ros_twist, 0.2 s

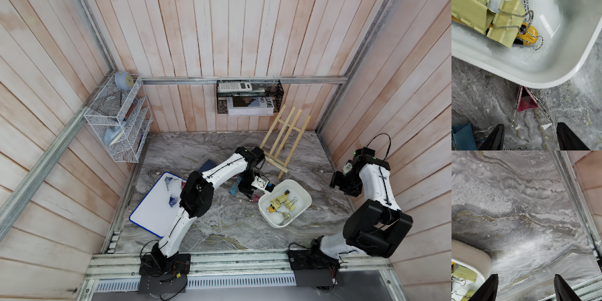R 248 -450 139, 13 -8 -99, -50 -86 0, 60. L 274 -76 79, -23 -27 -93, -85 53 5, 51. Camera -121 65 884, 63 -2 -78, -3 -100 0

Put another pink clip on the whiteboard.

right_twist: {linear: {x: 0.000, y: 0.000, z: 0.000}, angular: {x: 0.00, y: 0.00, z: 0.00}}
right_gripper: {position: 0.061}
left_twist: {linear: {x: -0.032, y: -0.022, z: -0.108}, angular: {x: 0.04, y: 0.05, z: -0.01}}
left_gripper: {position: 0.051}
